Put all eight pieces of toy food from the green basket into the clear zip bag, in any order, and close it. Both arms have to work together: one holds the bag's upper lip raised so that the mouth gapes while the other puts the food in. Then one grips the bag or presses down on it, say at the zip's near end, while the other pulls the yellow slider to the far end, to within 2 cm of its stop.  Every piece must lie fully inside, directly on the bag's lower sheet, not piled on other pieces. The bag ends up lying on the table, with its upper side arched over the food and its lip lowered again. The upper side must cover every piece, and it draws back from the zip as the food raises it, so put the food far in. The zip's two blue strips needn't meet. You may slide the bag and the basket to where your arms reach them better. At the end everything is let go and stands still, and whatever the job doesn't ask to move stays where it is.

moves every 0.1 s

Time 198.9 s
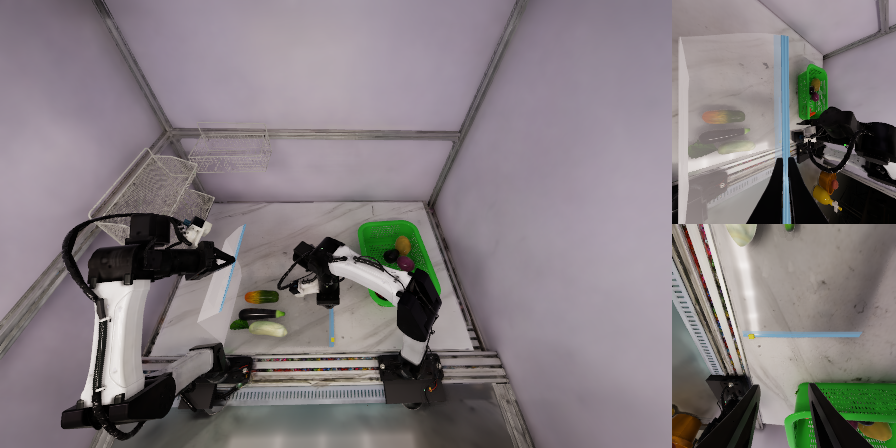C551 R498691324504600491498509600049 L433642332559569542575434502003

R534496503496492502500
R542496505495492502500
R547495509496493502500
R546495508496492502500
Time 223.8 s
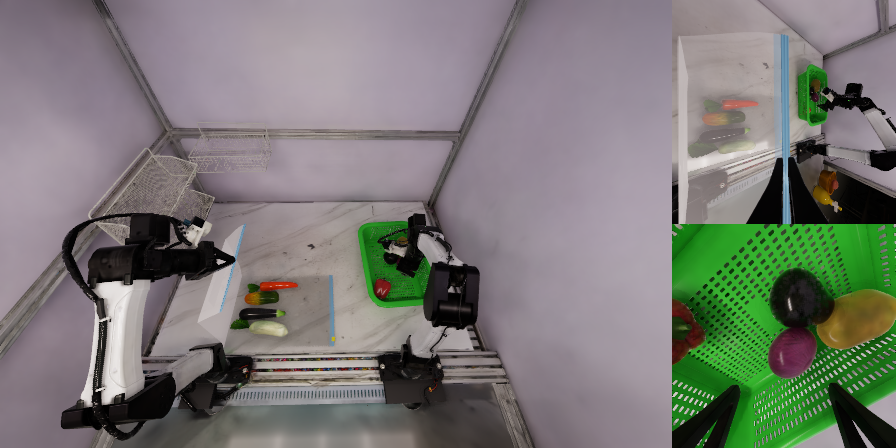C551 R574706366511598514550482585091 L433642332559569542575434502003

R502490505505496498500
R501491505505497499500
R500491504504498499500
R500491504504498499500
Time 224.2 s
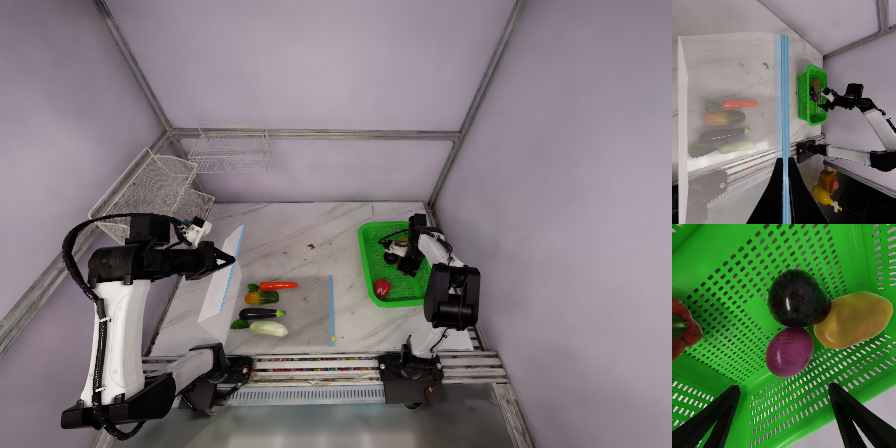C551 R575706366511598516548480586091 L433642332559569542575434502003

R500492503504499499500
R500494503
R500498502
hold
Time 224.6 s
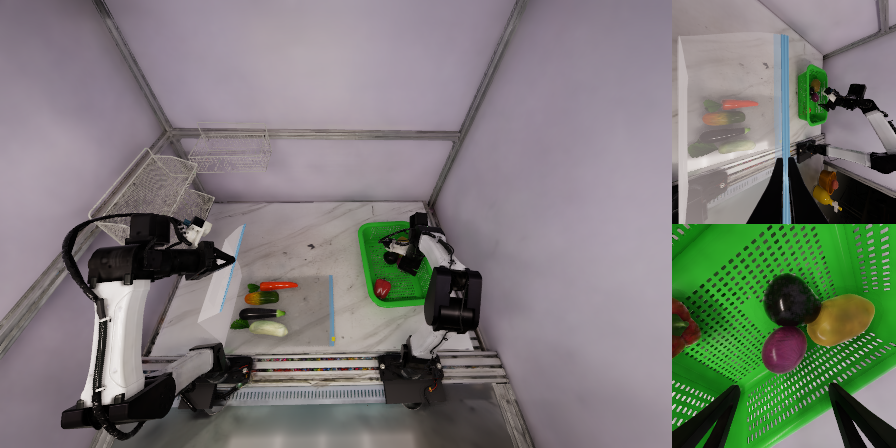C551 R575704367512597520547477585091 L433642332559569542575434502003

hold
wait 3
R497505502499507500500
R494508506499514500500
R496517508499516500500
